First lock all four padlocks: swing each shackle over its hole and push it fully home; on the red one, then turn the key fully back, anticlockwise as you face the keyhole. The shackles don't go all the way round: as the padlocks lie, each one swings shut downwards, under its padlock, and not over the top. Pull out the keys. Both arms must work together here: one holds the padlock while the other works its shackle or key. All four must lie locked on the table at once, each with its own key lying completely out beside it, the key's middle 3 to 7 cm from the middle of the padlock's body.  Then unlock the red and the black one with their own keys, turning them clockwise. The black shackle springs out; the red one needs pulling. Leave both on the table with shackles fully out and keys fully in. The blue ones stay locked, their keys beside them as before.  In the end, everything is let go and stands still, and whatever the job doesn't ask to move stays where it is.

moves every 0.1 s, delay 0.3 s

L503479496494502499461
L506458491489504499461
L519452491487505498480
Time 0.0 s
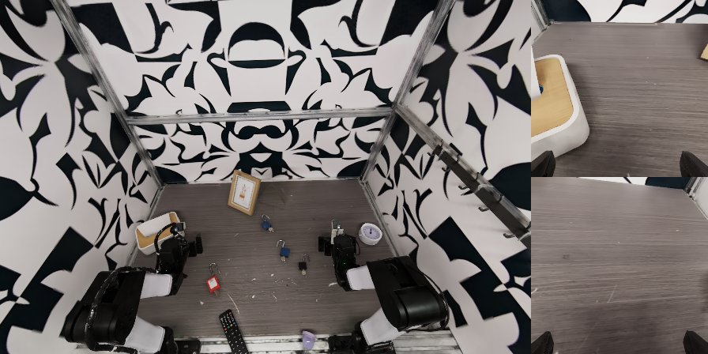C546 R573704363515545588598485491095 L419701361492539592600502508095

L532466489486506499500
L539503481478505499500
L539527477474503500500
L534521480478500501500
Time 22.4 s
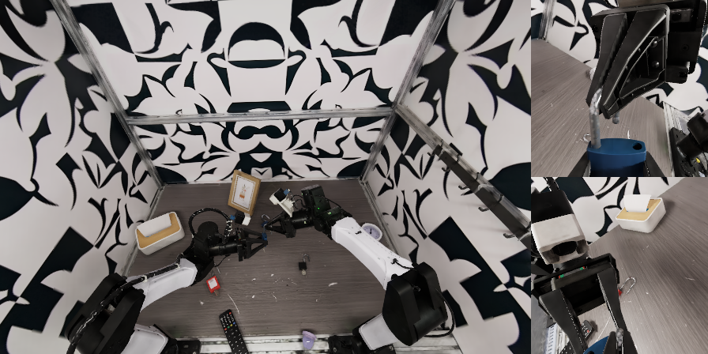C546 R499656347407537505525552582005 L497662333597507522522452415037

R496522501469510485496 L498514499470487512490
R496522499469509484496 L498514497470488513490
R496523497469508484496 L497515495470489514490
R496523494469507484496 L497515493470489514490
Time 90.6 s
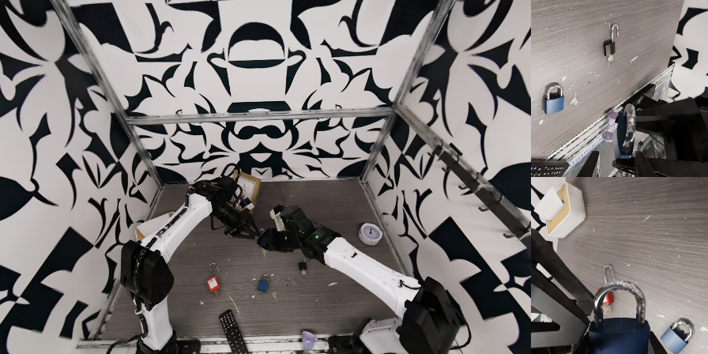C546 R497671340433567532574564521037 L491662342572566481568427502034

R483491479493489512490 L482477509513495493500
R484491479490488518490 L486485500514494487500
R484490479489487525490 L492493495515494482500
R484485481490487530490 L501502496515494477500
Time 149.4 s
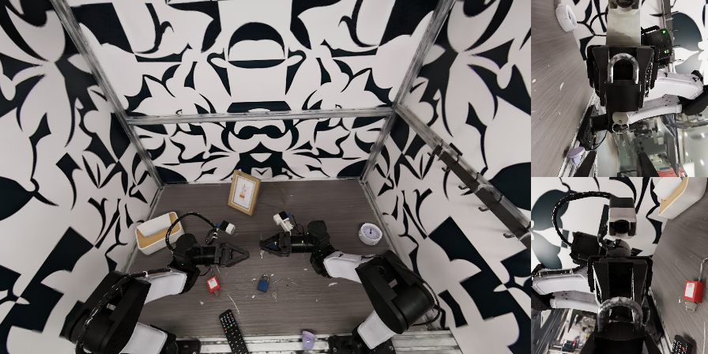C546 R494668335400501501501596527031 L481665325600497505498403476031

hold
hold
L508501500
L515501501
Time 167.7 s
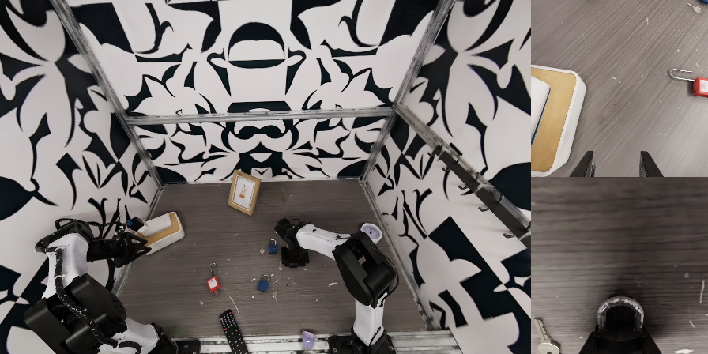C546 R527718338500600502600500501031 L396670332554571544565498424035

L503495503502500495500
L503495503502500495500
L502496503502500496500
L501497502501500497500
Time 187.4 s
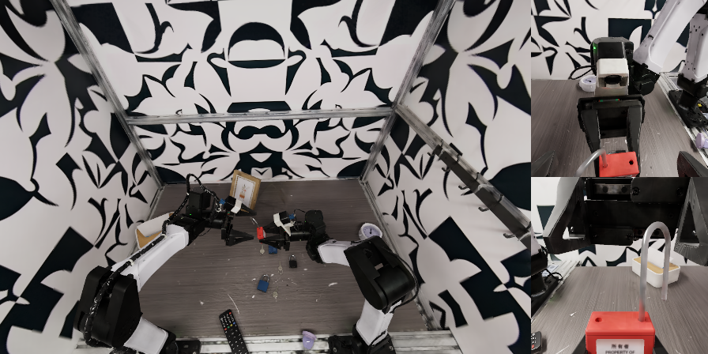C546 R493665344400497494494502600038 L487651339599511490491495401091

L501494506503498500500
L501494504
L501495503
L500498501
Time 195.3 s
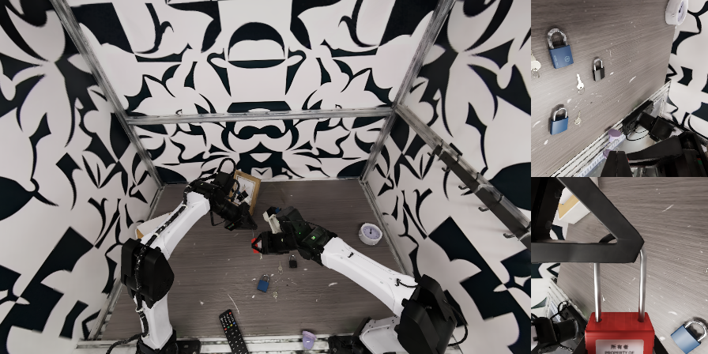C546 R492670336428564525569566528038 L491662349574567491567426500003

R500498505501500501490 L500500497500500498498
R500498506501500503490 L500500496
R500498507501500503490 L500500495500501496498
R499496507501500505490 L500499495501501496498
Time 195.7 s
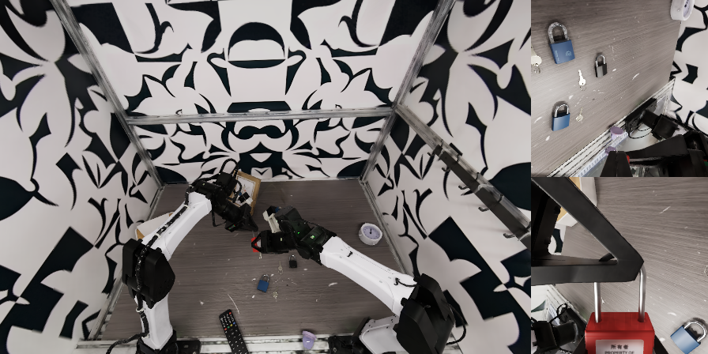C546 R492669337429565526570566527038 L492662348572568490569427500003

R499495507501500506490 L500497495501501495498
R499493508502500507490 L499496495502501495498
R498492508502500507490 L499495495502501495498
R498492506503500506490 L498493497503501497498
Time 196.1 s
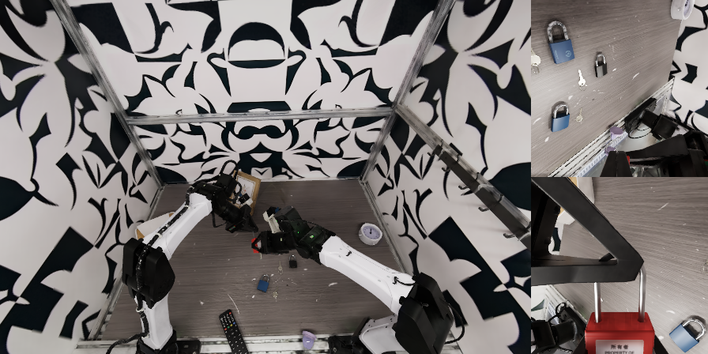C546 R492671336429566525571566526038 L492664348573567489568426501003

R498492505504500506490 L498492499503501498498
R498492503504501505490 L497492501502501499498
R499493501504501504490 L497491503
R499493501504501504490 L498491503
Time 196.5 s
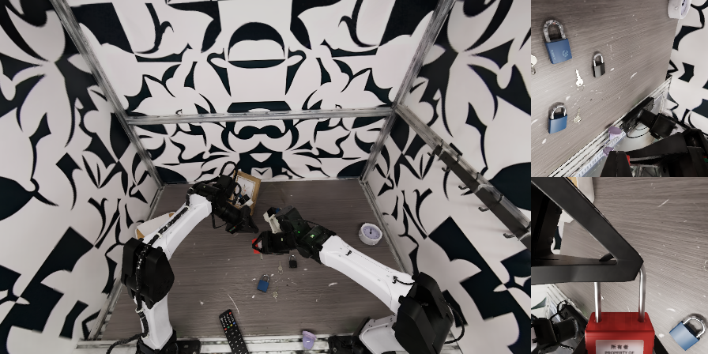C546 R493671336429566523570567526038 L492664348575566489566425501003

R500494501503501503490 L499493502
R501496500502501502490 L499495501
R501497500502501502490 L500496501
R501497500502501502490 L500496501
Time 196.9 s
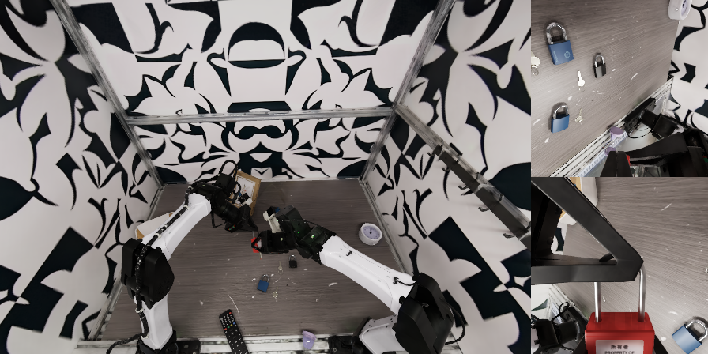C546 R492670337428565524569567527038 L491663348574567490567426500003

R502497500502500502490 L500496502
R502497500 L500496502
R502497500 L500497502
R502499500 L500498501
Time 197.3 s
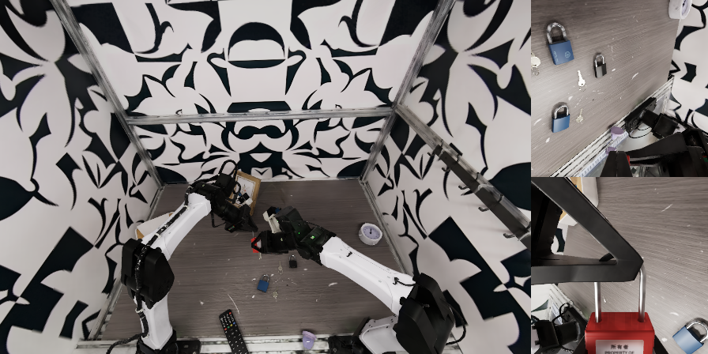C546 R492670336427564525569568527038 L491663348574567490567426499003

hold
hold
hold
hold
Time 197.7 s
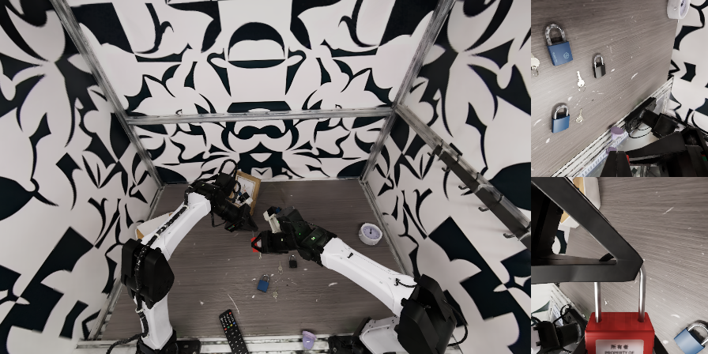C546 R492670337427563526568568527038 L491662348574567490567426498003

hold
hold
hold
hold
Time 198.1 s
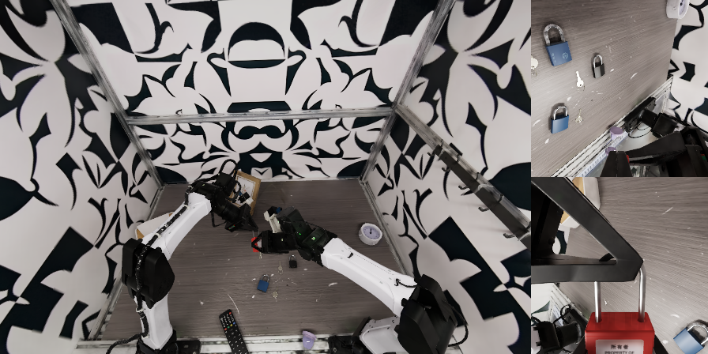C546 R492670337427563526568568527038 L492663349574566489567425498003

hold
L500499499500500500514
L500499499500500500514
L500500499499499501510
R492500491500496500490 L498504507502497504500
R490499489500495501490 L497505510504496505500
R491499490500496501490 L497505510504496505500
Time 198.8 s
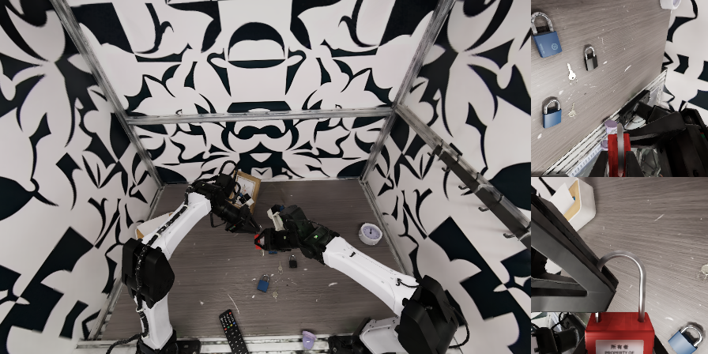C546 R495670340428563530570568524038 L492661346577563485563423499015

R495499494500497501490 L494503510504496505518
R497499496 L491499509503497504518
R498499498 L487493507502498503510
R498499498 L482487507502499502500
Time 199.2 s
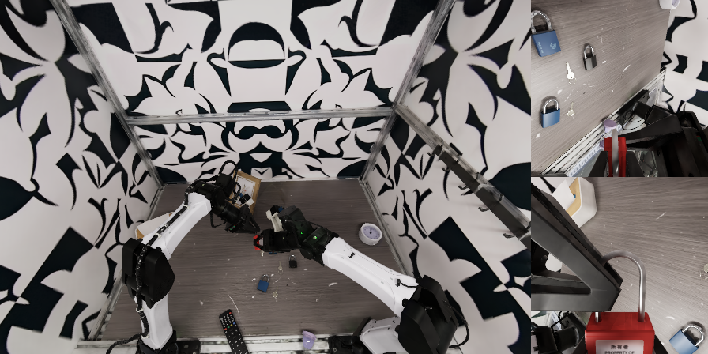C546 R493670338428563528569567526038 L492661347576563486564423500023

R499498497497499502490 L475484499502496501500
R501498495494499503490 L471483490502493501500
R502498495492499506490 L480491473502490498500
R503498493490500509490 L491494461504489494500
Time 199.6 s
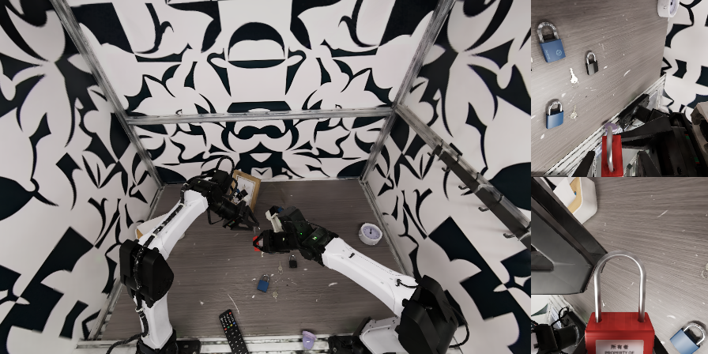C546 R493670338427563527569568526038 L489657349576564490564423499033

R504498496491501507490 L498497471505491494500
R503495497491501509490 L506498478506490492500
R500490499492501511490 L511501482506489491500
R501492499493501510490 L509506482503491493500
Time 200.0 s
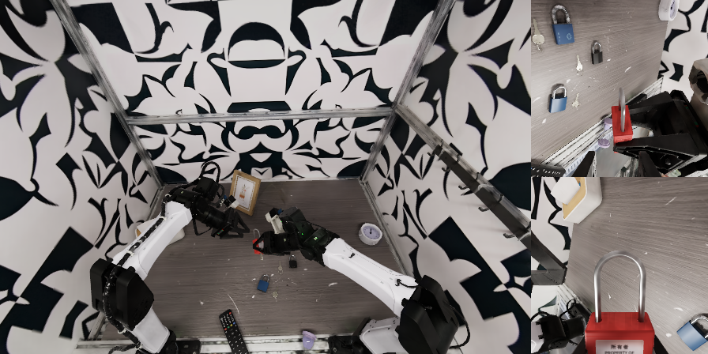C546 R493671335424562521565572523038 L482656339578563497563422505033

R501492499494501509490 L510499485504490493500
R500491500495501509490 L509496493506490493500
R500491500495501509490 L508502491504490495500
R500492501496501508490 L507501494503491496500
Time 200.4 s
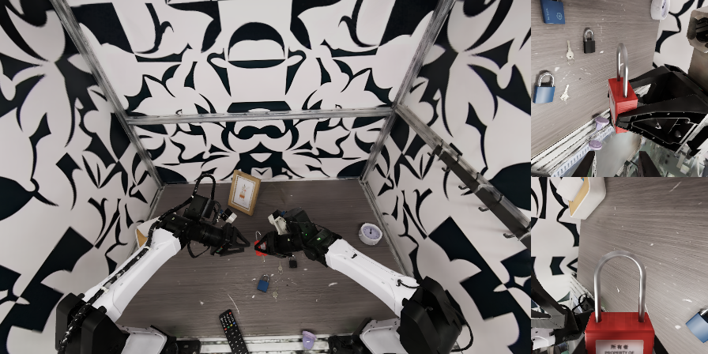C546 R494671333420558516560578516038 L484656329583556505556417507033

R500492501497501506490 L506500499503492496500
R500492502497501505490 L505501501503493497500
R501492502498502505490 L504502501503493498500
R501493502498502505490 L504502499503494498500
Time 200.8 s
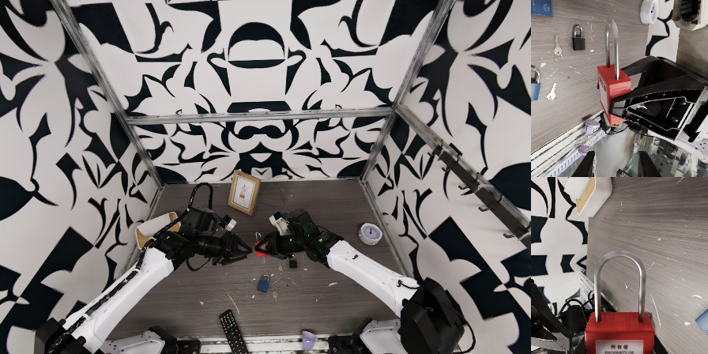C546 R494671333417554514556582513038 L485656323585552511551415509033

R501494502498502505490 L503501499503494498500
R501493503497501505490 L503501499503494498500
R501494503498501504490 L503501501503494498500
R501494503499501503490 L502502503503495499500
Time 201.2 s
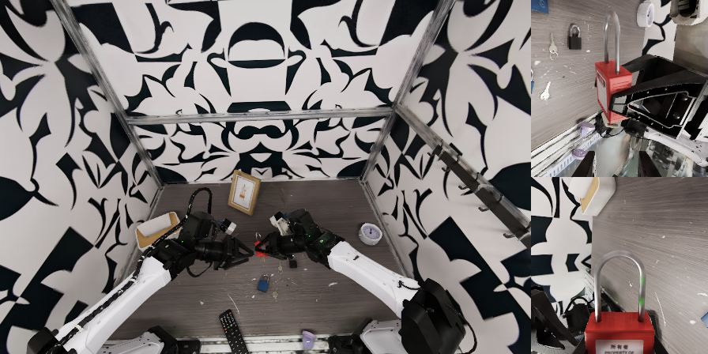C546 R494671332416552513554584511038 L486656321585551514550414511033

R500495503499501503490 L501502506503496499500
R501496503 L501502507503497500500
R501496503 L501502506503498500500
R501498502 L500502505503498500500
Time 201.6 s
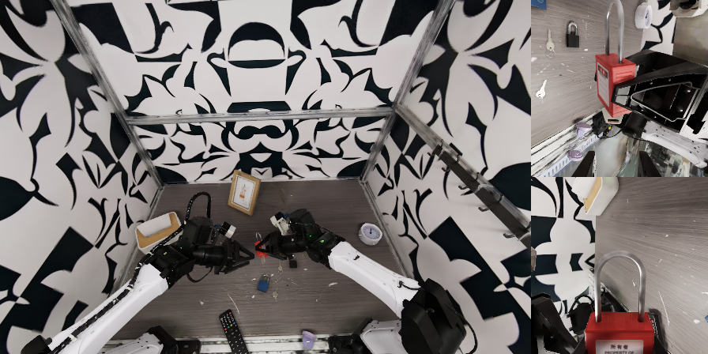C546 R494670332415550512552585510038 L487656320585550517548413512033

R500498500 L500502504503498500500
L500501503
L501499501
L501498501
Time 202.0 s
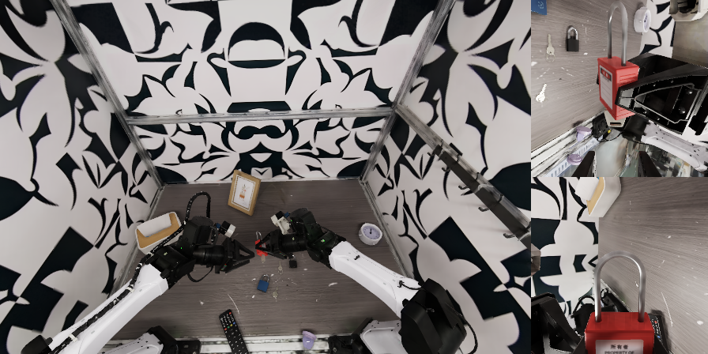C546 R494669333414549513550586509038 L487657321585550519548413512033

hold
hold
hold
hold
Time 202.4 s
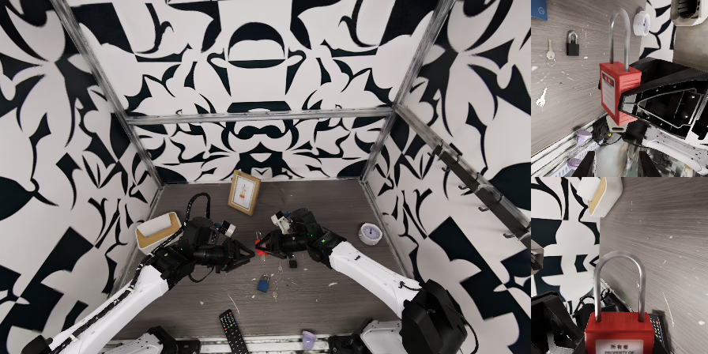C546 R494669333414549513550586509038 L487656321585549520548413511033

L506504499499501499500
L512508499
L512508500
L513509503498500499500
L513509506
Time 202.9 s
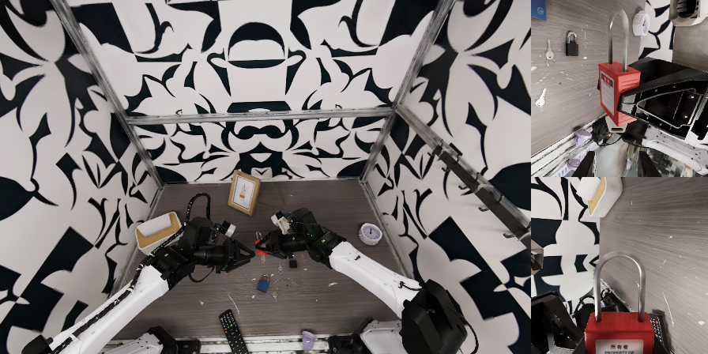C546 R494669333414549513550586509038 L488657321585549520547413510033

L513510505
L510508504
L508506505
L508506505
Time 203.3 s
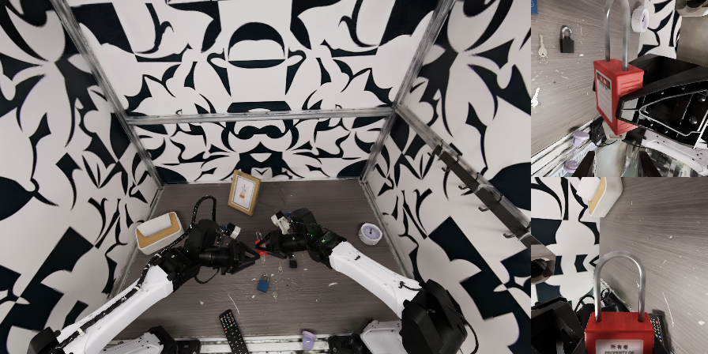C546 R494669333414549513550586509038 L491659320586548519547412511033

L509508505
L508508504
L507508504
L507507504
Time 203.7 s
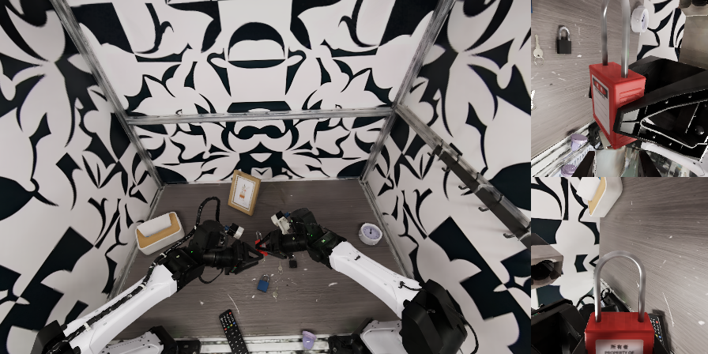C546 R494669333414549513550586509038 L494660321586547519546412511033

L506506503
L504506503
L503505503
L502505502
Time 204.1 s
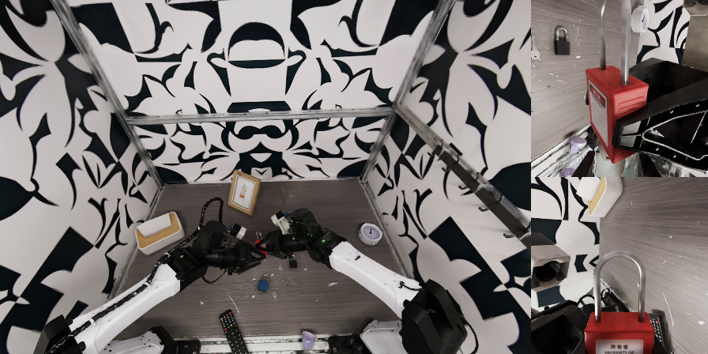C546 R494669333414549513550586509038 L496661321586547519546412511033

L502506502
L502506502
L501505501
L501503501
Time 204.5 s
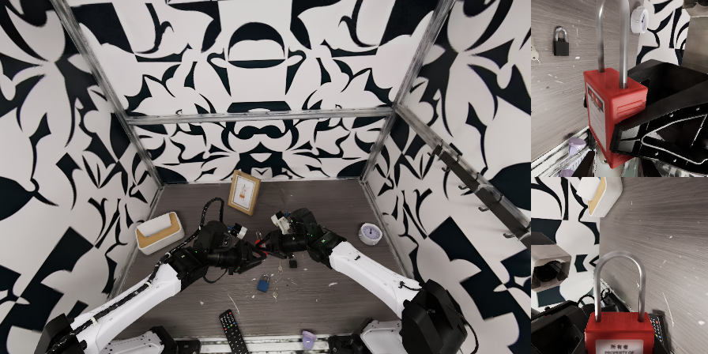C546 R494669333414549513550586509038 L496661321586547519546412511033

hold
hold
hold
hold
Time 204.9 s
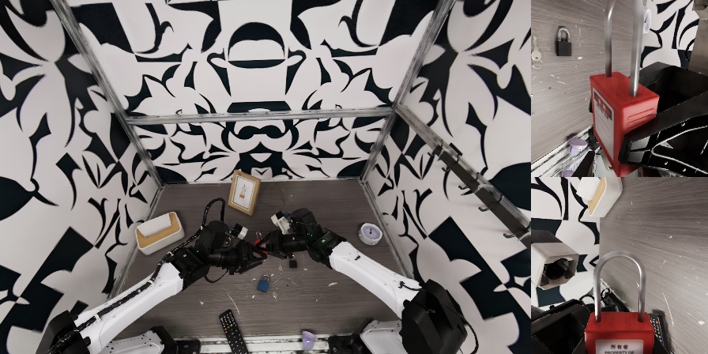C546 R494669333414549513550586509038 L496662322586548519547412512033

hold
L500499500500501500494
L500499500500501500494
L500499500500501500487
L500498500500501499487
L499499500500501500487
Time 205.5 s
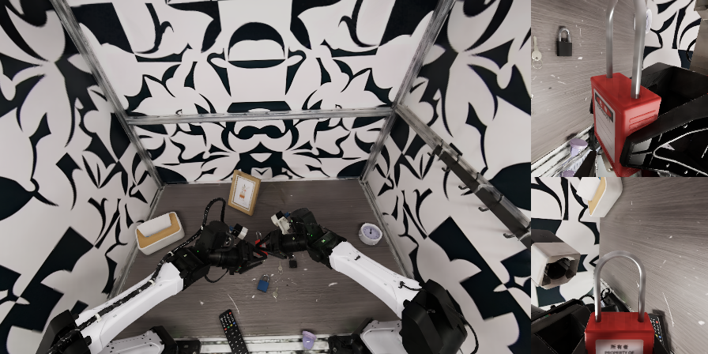C546 R494669333414549513550586509038 L497663322586548519547412512028

L499499499500501500488
L500499499500501500494
L500499498500501500494
R500500500499500505490 L500499498501501495494
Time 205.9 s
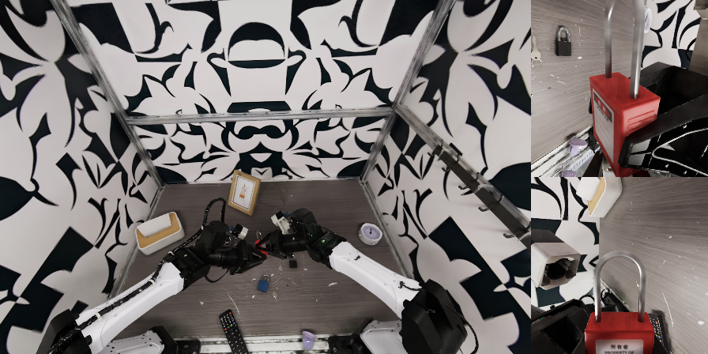C546 R494669333414549513550586509038 L497663322586548518547412512021

R500499500498500509490 L500499499502501490504
R499498500497501516490 L501498498503501483500
R498493502497501522490 L501494499504500477500
R497487503497501527490 L500488501505499473500
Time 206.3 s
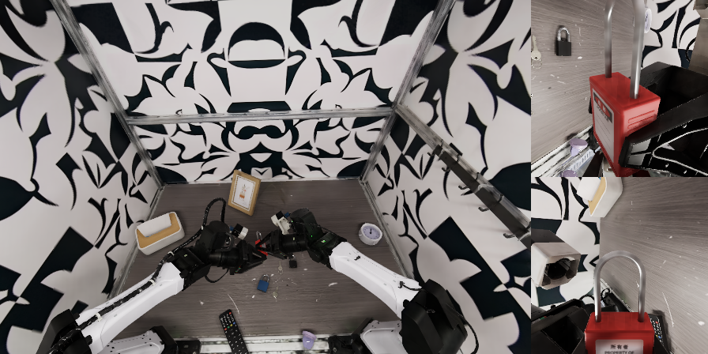C546 R495671332413547512548587508038 L497664321587547518545412511021

R497480505498501530490 L500482503506498470500
R497477507499501531490 L500479505507498469500
R497478508499500531490 L500480506507497469500
R497478507499500528490 L500480506507497472500
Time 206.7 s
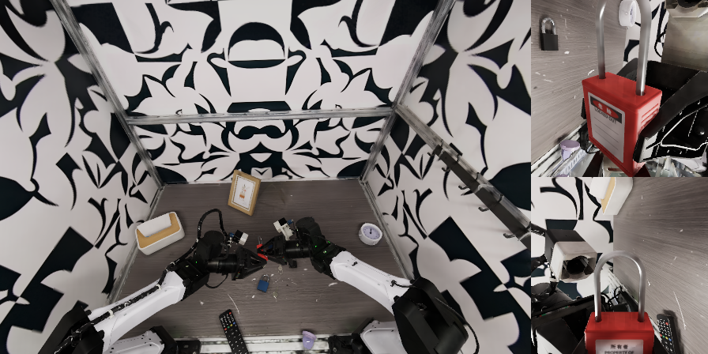C546 R495674331405530512531595502038 L496667320595528517527404510021

R497474505501500526490 L499476503507498473500
R497469502504500524490 L499471500509499476500
R497469500505499521490 L498472498509500479500
R498474500505499516490 L497476497507499485500
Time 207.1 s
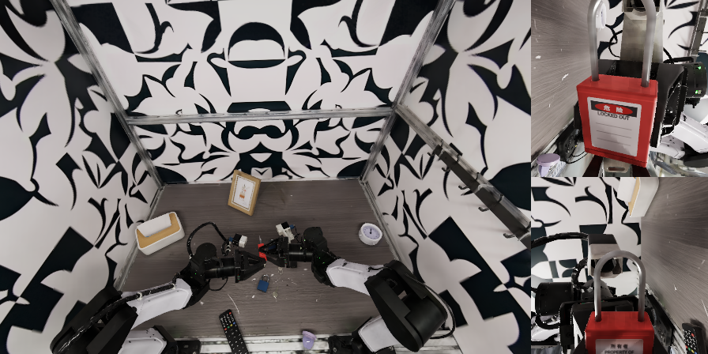C546 R494676332402512513511599495038 L495669321598509520507401511021

R498478499504499511490 L497480497505499489500
R498483499504500505490 L497484497503499495500
R498489500502500501490 L498490498501499499500
R498492500502501497490 L498492498500499502500
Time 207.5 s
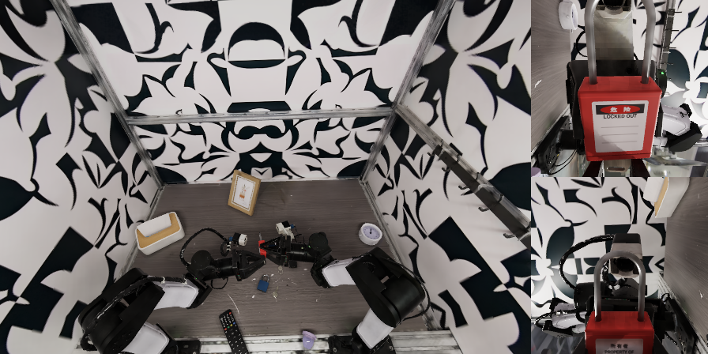C546 R494672333401496512496600496038 L495666322598493521492400505021

R498493501503501495490 L498493499500499504500
R498494503503501495490 L498494499501499505500
R497496505503502495490 L499496499500500505500
R496498507502502495490 L499498499500500505500
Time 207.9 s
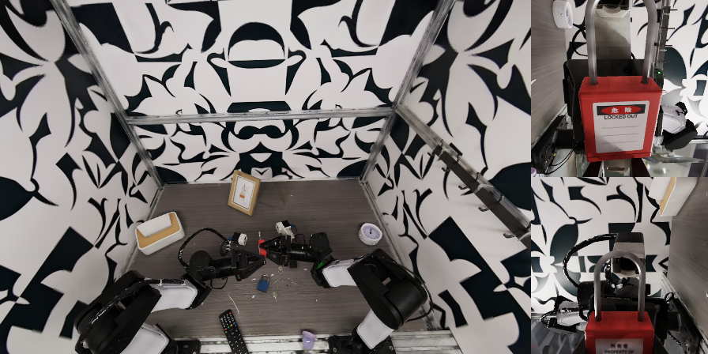C546 R494670332401497512496600497038 L495663321598493520492400505021

R496497508502503496490 L499497498500501504500
R497495510502504497490 L498496496501502503500
R497494512502505498490 L498495495502503502500
R497493514502506500490 L498494493502504499500
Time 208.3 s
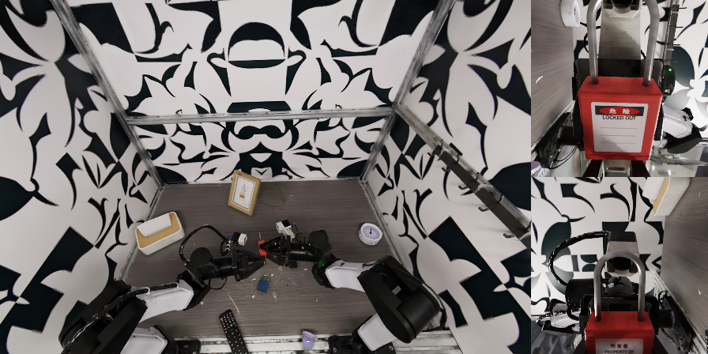C546 R494670332401502511502600498038 L495664321598499520498400506021

R496492515502507503490 L498492492503505496500
R496491517502509504490 L498491490503506495500
R497491520502510504490 L498491487503507495500
R497493521501511503490 L497493485502508496500
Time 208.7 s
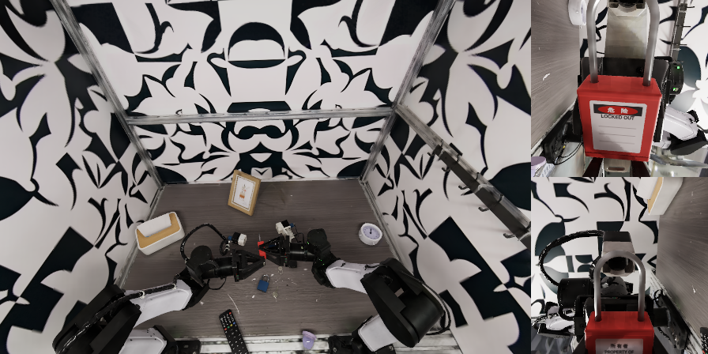C546 R494671331401504511504600498038 L495664320598502519500400507021

R497495520501510502490 L495495486501507497500
R497496516501508502490 L496496490501504497500
R496495516501507502490 L494497492501503498500
R496495515501507502490 L494497492501503498500
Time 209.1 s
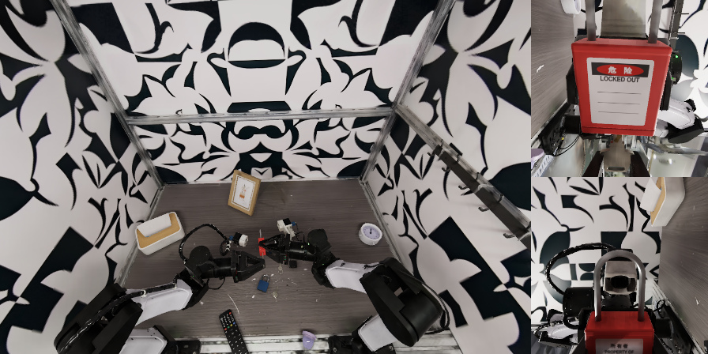C546 R494670335402502518502600499038 L495663317599499512498400505021

R496494513501506502490 L494497494500502498500
R496493511501504502490 L495497496
R495493509501503502490 L496496498
R495493508501502502490 L496496499
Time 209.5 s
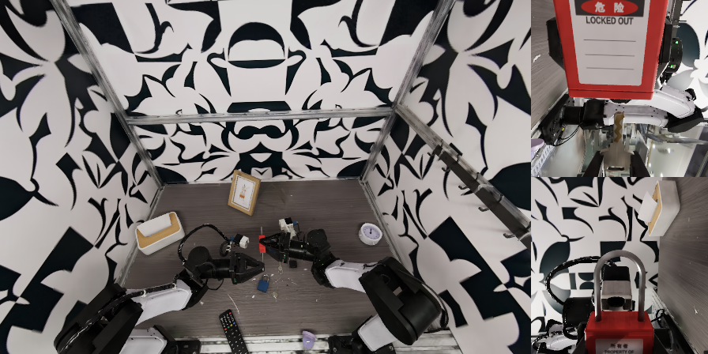C546 R494671337403503524503600499038 L494663315600498506498400505021

R495493508501502502490 L496497500
R495493508501502502490 L496497500
R496494507501502502490 L497496500
R498496504 L498496501
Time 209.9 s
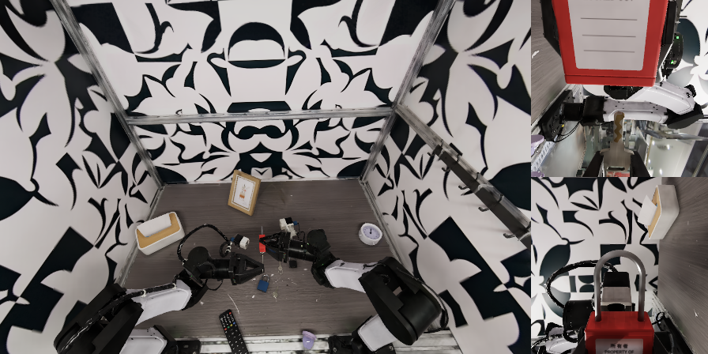C546 R494671338403503525503600499038 L494663314600498505498400505021

R500498502 L499496501
R500498501 L499498501
hold
hold
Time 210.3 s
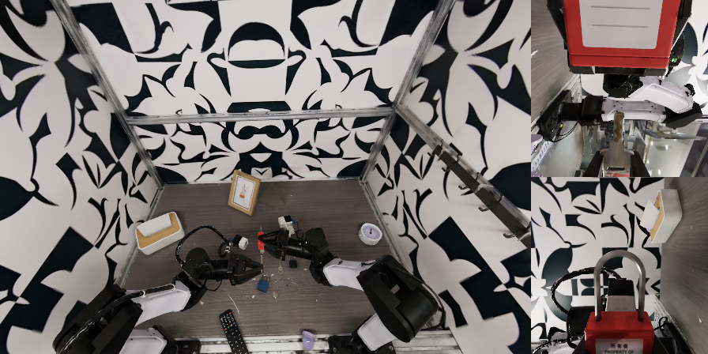C546 R493670339404502527501600499038 L493662314600497505496400505021

hold
hold
hold
hold
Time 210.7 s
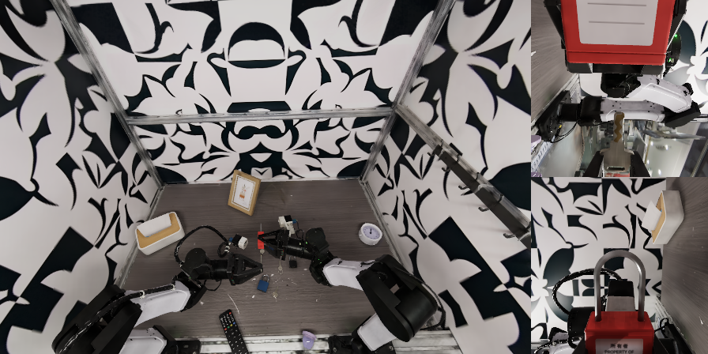C546 R493669340404501527501600499038 L493662314600496505496400505021

R507500500500500492490 L492502497500500508500
R513501501500500483490 L483502494500500516500
R519501500500499476490 L477506492501501522500
R523503499501499473490 L476513492499502527500
R525517495497499469490 L477532493494503531500
R526531491493498466490 L476544491490503534500
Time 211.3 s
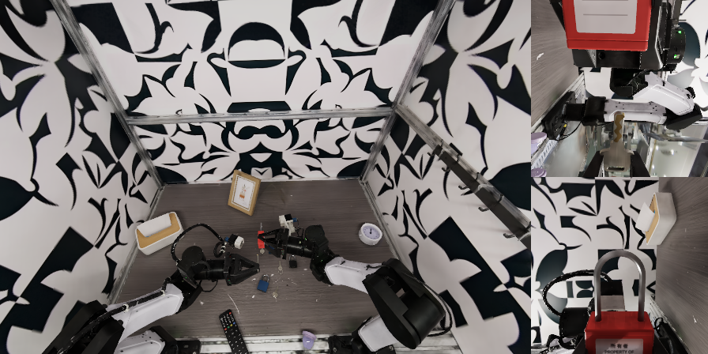C546 R495666341405509529510600502038 L488657313600503509503400500021

R527536487492499465490 L476546489491503534500
R529534485493499466490 L476543489493503533500
R528533480494499466490 L476542490494503532500
R527531478495499467490 L476540492495503532500
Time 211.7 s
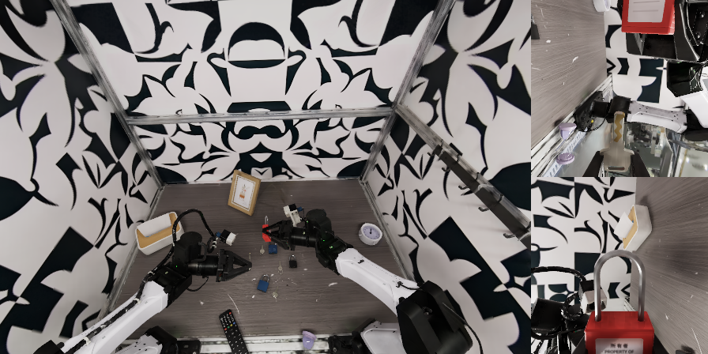C546 R500664343409529530531595505038 L484661315596525510525403500021

R524529476495499467490 L475537493496503531500
R521528474496499467490 L475534494496503530500
R519527474496499467490 L476532494496503530500
R519528475496500467490 L476531494497503530500
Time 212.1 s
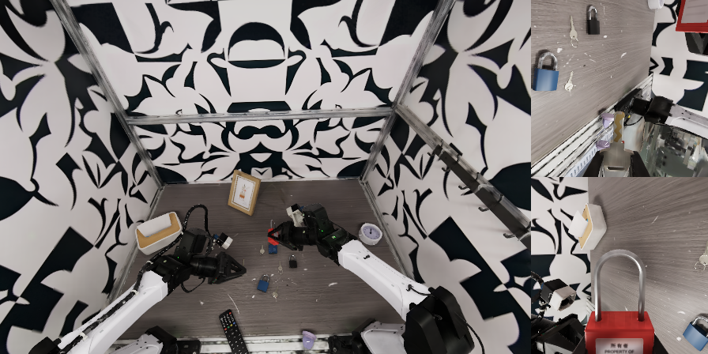C546 R506671342424558530561579502038 L479672314583555508555416503021

R519530477496501467490 L476529495497503530500
R520532478495502466490 L476528494497503530500
R521532479495502466490 L475528495497502530500
R522529479496502466490 L474528495497502531500
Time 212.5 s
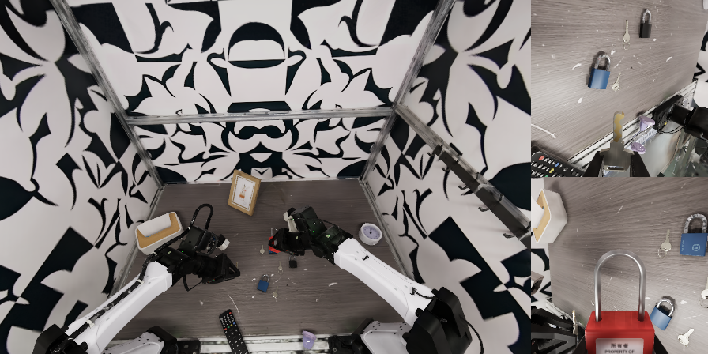C546 R507674336442576530580560504038 L474680315566575508575434504021

R524527479496503466490 L474527496497501531500
R525525479496504466490 L475527497497501531500
R526524480496504465490 L476527498497501531500
R527524480497505465490 L478528499497500531500
